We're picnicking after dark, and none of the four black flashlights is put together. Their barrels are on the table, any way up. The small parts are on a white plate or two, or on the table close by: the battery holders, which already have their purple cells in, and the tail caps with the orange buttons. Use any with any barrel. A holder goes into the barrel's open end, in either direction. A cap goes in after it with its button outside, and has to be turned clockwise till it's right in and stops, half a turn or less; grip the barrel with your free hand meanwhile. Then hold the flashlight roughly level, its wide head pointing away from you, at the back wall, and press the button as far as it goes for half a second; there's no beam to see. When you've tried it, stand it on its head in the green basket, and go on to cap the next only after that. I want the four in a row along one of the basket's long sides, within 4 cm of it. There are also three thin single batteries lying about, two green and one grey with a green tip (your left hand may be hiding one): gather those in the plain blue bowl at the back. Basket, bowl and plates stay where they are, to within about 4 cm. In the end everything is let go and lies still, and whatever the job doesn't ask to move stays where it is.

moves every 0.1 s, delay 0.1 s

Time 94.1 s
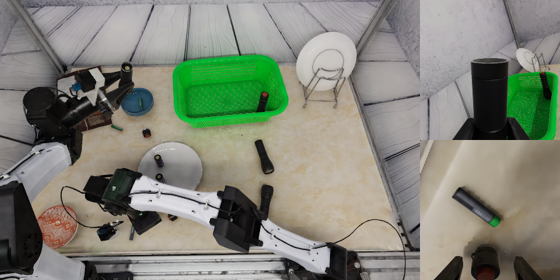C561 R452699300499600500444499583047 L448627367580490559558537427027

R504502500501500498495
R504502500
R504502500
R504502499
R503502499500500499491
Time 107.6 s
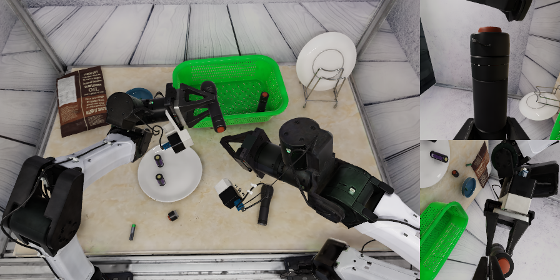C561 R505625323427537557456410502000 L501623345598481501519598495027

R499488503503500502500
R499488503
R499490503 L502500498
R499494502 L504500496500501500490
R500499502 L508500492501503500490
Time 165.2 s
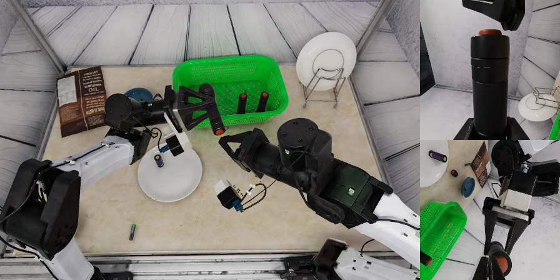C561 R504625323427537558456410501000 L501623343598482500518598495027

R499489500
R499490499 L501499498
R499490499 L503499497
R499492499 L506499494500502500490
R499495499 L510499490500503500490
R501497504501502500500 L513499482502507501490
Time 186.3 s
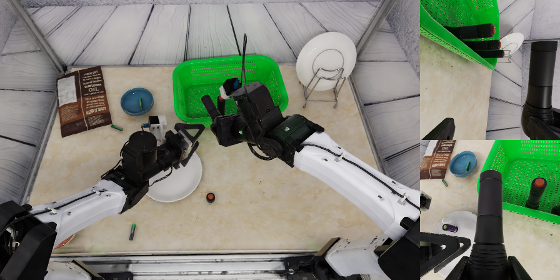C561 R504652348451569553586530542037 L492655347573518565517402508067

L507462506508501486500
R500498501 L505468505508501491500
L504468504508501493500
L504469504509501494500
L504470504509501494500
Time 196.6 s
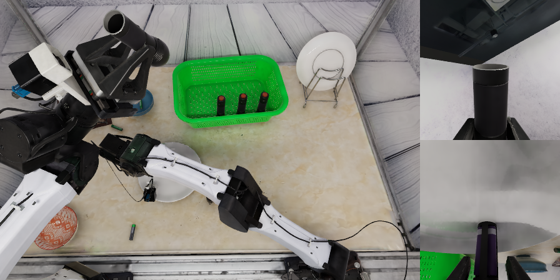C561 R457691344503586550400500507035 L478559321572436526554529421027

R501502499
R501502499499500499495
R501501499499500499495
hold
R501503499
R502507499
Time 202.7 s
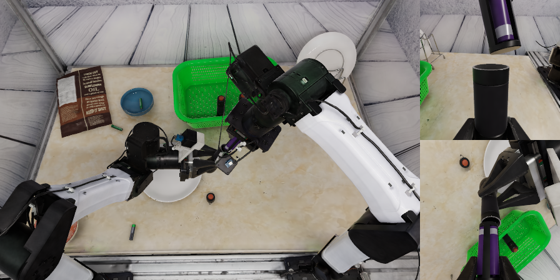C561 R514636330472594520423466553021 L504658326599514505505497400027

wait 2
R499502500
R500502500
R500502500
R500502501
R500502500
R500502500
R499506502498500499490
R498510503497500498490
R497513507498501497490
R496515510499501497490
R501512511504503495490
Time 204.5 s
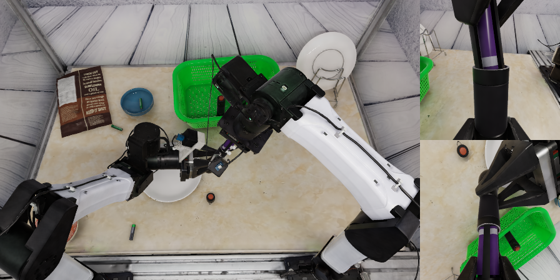C561 R512642332483594529421469553021 L504659327599515506507496400027

R497501496513508494490 L500496498
R494505496508507498490 L500496499
R496505497505505500490 L500497500
R498502498503504501490 L500498501
R499499499503503501490 L500498501
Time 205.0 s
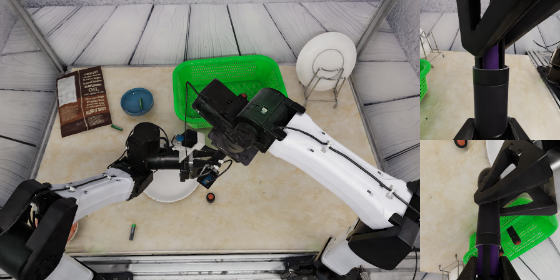C561 R510645330491592537422470555021 L504659326599514505505496400027

R500498499503502501490
R500498499503501501490
R500497499
R501497499
R501496499
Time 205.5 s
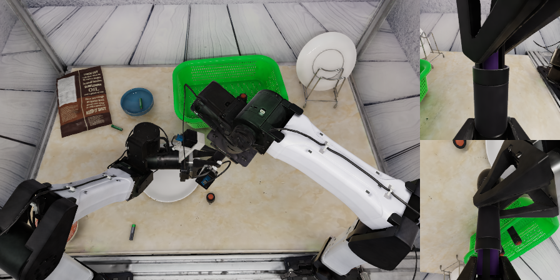C561 R509645330491592538422470555021 L504659326599514505505496400027

R501496499
R501497499
hold
hold
hold
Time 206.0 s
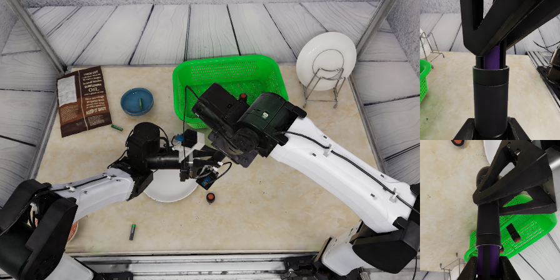C561 R510644330491591540423468555021 L504659326599514505505497400027

hold
R499500500499500500519
R499500500499500500519
R499500500500500500516
hold
hold
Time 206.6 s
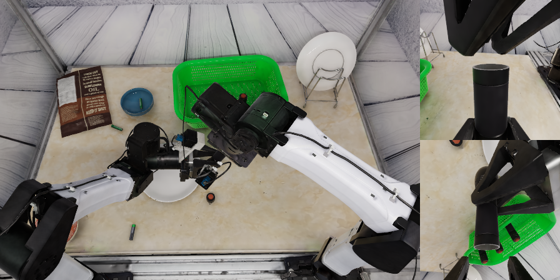C561 R509644330490591540423467555038 L504659326599514505505496400027

hold
R508496494497500496500 L499498501
R515492488495500494500 L499498502501499500490
R508491488494499495500 L491494517505493498490
R499497489493498496500 L483490531509488497490
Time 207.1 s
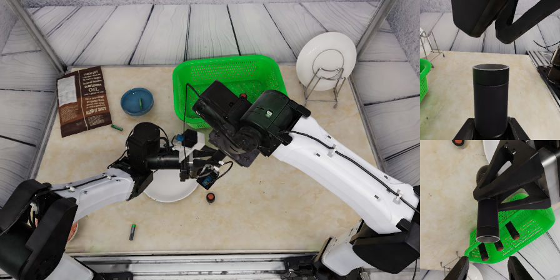C561 R510641329491591540423468555038 L504659327599515505506496400027

R484528488488497496500 L467481551515479495490
R473557487483496494500 L455475566519472493490
R470582481478495492500 L453473563521472492490
R470592478476495492500 L455474556520474492490
R473590476478496495520 L471483537514482494490
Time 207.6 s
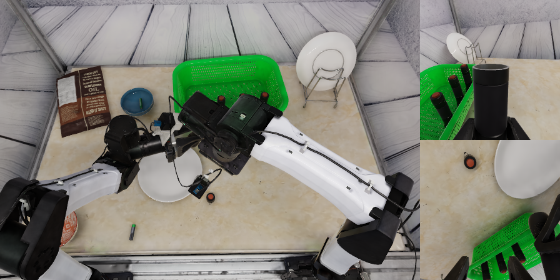C561 R503658323497597522418484555038 L488651347593504537536515408027

R474585475480497497520 L483490523508489496490
R482572478483498498510 L493495513504494497490
R490561481486499498500 L497499508502497498490
R496540488491500498500 L499501506
R499523492494500499500 L499503506
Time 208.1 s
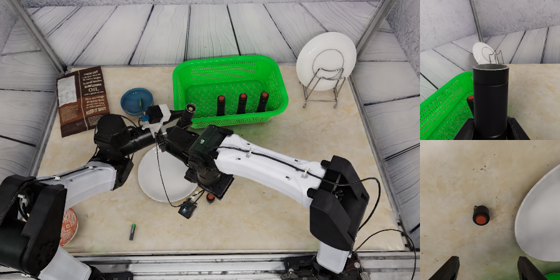C561 R498683316500600504416498555058 L484648352590498544544521412027

R499512495496500499500 L499503506
R502511494496500498500 L499504506
R504511493496500497500 L500503505
R505511493495499497500 L499501504
R505510494496499497500 L499499502
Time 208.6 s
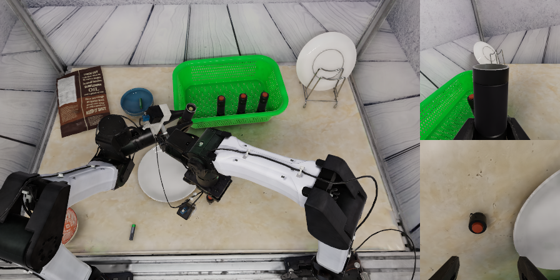C561 R496684316498600504417496555058 L484649353589498545545520413027

R504508495497499497500 L500498501
R503505497498500498500
R502501498
R502500499
R502500499
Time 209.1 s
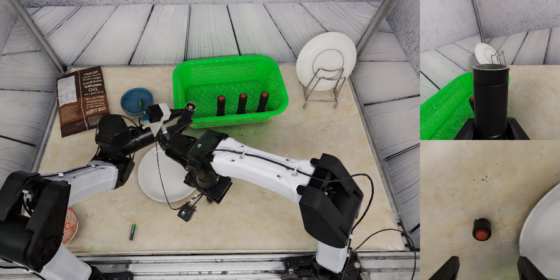C561 R497686315499600501417499555058 L484648353589497545545520413027

R502500499
R502500499
hold
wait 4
R496510503502500502500
R491521505504499505500
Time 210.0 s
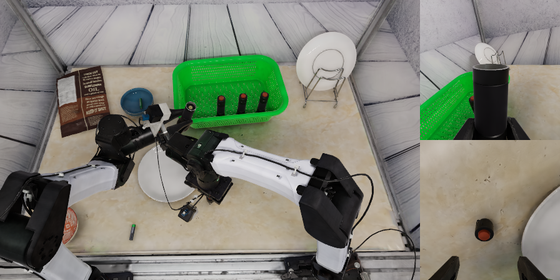C561 R497687315500600500417500555058 L484648353589497545545520413027

R494530504503499504500
R496533503502499503500
R497526502502500502500
R498519502501500501500
R495509503502500502492
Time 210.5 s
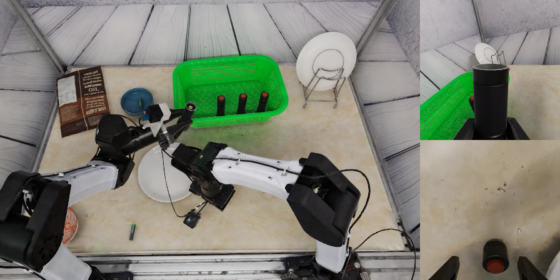C561 R500699313503600499416503555058 L484648353589497545545520413027

R494504504502499503492
R494501504502500502487
R495501504502500502491
R495500504
R495500504
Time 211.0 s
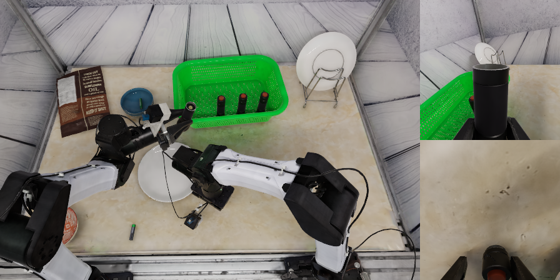C561 R500700313502600499416502555042 L484648353589497545545520413027

R495500503
R497500502
R498500502501500501492
R499500501500500500491
R500500501500500500495
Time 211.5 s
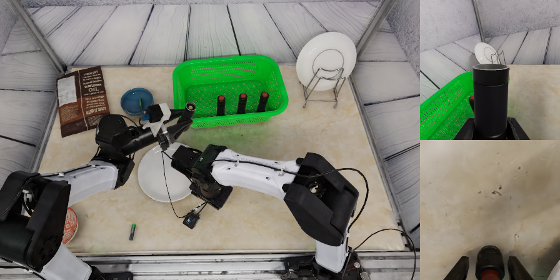C561 R499700314500600501416500555034 L484648353589497545545520413027

hold
hold
hold
R500499501500500500467
R500499501500500500467
R500499501500500500476
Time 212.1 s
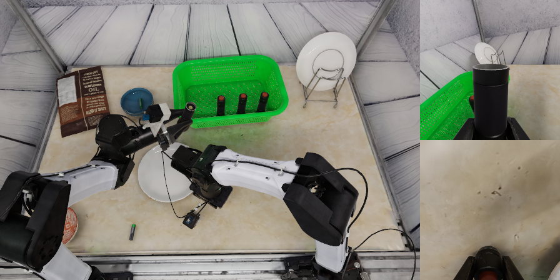C561 R499700314500600501416500555025 L484648353589497545545520413027

R500499501500500500476
R500499500500500500476
R506489497498500497490
R513478493496500494490
R509459494498499497490 L502504499499501500490
R504444496501498501490 L504508497498502501490
R499429493504493507490 L515523487493507501490
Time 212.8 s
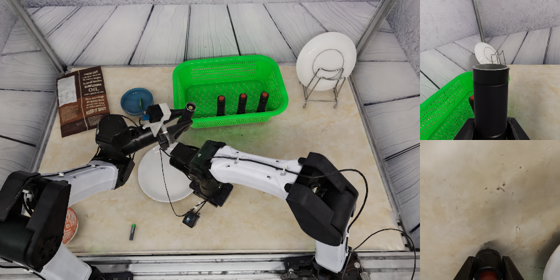C561 R499693313504600498416504555025 L484649353589498545545519413027

R496419489507488513490 L525537477489512502490
R497410486509483516490 L538532458493520501490
R499408486509481517490 L544521441498525500490
R502407496511482518490 L538496441510523498490
R505409504512484519490 L529478448519519497490
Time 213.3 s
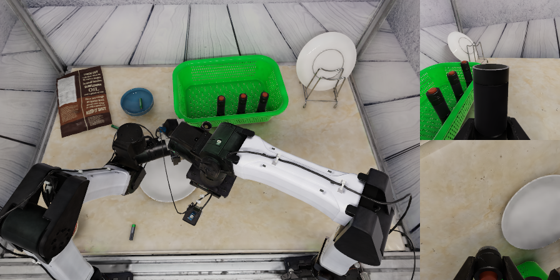C561 R496664312485598510411482542025 L496659342596503529529512405027

R515417519514489515490 L515477466518511497490
R524425532515493511490 L505480478514506497490
R528449537512497504490 L500483486510503497490
R528472535509499498490 L499486489507502498490
R518496523504499495490 L499489490506502498490
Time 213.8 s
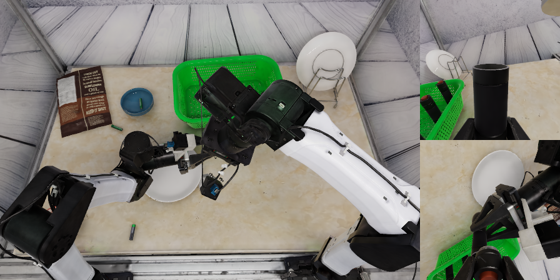C561 R503633324467591526413460529025 L501656334598498518518524405027

R508512515500498493490 L499490490505502499490
R502511507499498495490 L499490490504502499490
R501504504 L499491490504502499490
R502498504 L500491492503502499490
R502495503 L500495495
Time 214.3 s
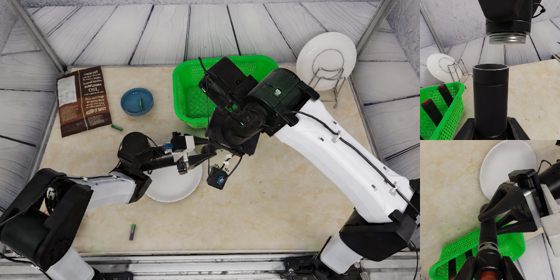C561 R504637327473594523410467528025 L501654332598497517517527405027

R502495504 L500498497
R502495504
R501495503
R500495502
R500495501
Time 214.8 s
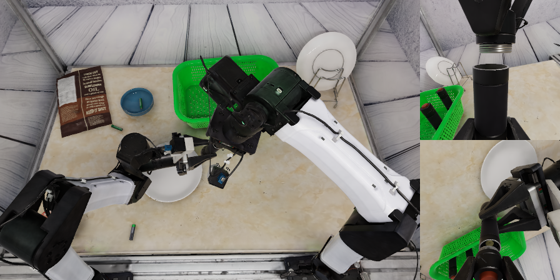C561 R504637328473593524410467528025 L501653331599497516517527405027

R500496501
R500497501
R500497500
R500498500
R500498500
R500498500
hold
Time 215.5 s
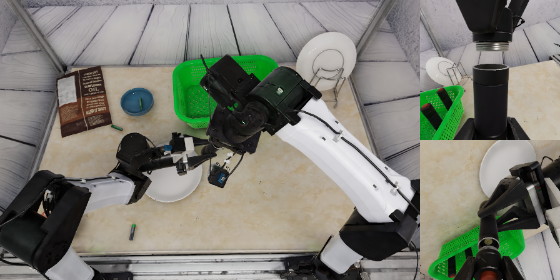C561 R504636328473593524410466527025 L501653331599497516517527405027

hold
hold
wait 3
R499504501
R498507501498500498490
R497512503498500497490
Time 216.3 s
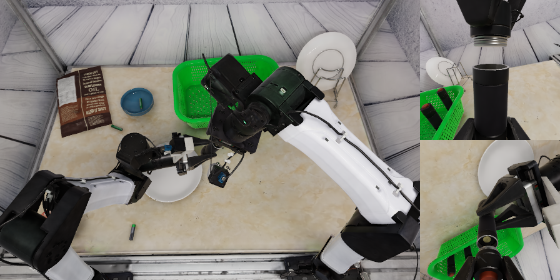C561 R504635328472593525410465527025 L501653331599497516517527405027

R496516503497500496490
R495520505495500495490
R493525505494500494490
R494524505494502495490
R495519503494504496490
R496513502492518501490
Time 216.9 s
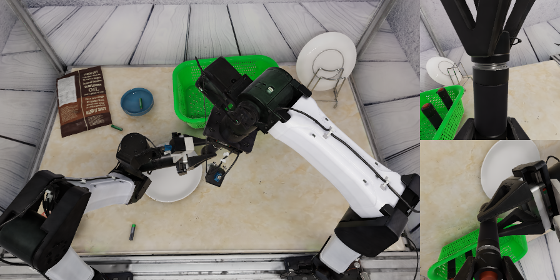C561 R503639329475594523409469528025 L501653331599497517517527405027

R496513502489531504490
R497512502484548508490
R497512502481559511490
R496512502479566513490
R496512501478570514490
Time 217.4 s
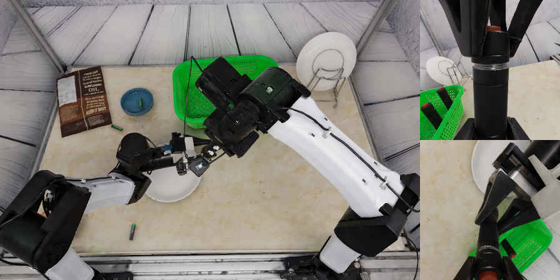C561 R504639329475594523440467572025 L501653331599497517517527405027

R497512501478572514490
R497512501477573515490
R497513501477574515490
R496512501477574515490
R496511501478574515490
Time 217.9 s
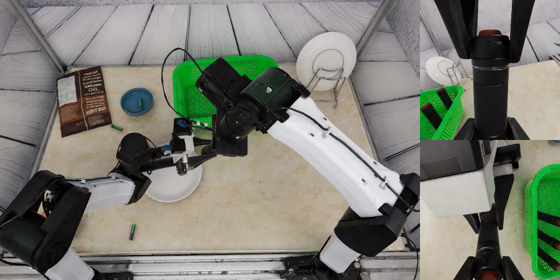C561 R504640329476595522522483596025 L501653331599497516516527405027

R496510501478574515490
R497510502478574515490
R496510501478574515490
R496510501478574515490
R496510501478574515490
